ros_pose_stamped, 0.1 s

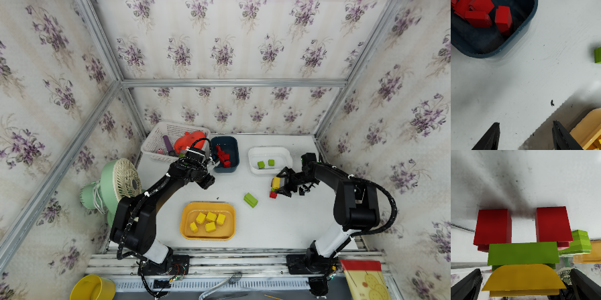R 339 -214 74, 18 66 -73, -95 30 3, 89. L 338 132 127, 35 -36 -86, -71 -70 0, 50. Camera -123 64 889, 64 -1 -77, -1 -100 1
right_pose: {position: {x: 0.3389, y: -0.2139, z: 0.0743}, orientation: {x: -0.546, y: 0.753, z: 0.230, w: 0.287}}
right_gripper: {position: 0.0887}
left_pose: {position: {x: 0.3376, y: 0.1320, z: 0.1267}, orientation: {x: 0.891, y: -0.373, z: 0.240, w: 0.100}}
left_gripper: {position: 0.0503}

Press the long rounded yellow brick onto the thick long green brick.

right_pose: {position: {x: 0.3335, y: -0.2325, z: 0.1154}, orientation: {x: -0.573, y: 0.720, z: 0.210, w: 0.329}}
right_gripper: {position: 0.0894}
left_pose: {position: {x: 0.3375, y: 0.1319, z: 0.1269}, orientation: {x: 0.891, y: -0.374, z: 0.239, w: 0.100}}
left_gripper: {position: 0.0505}
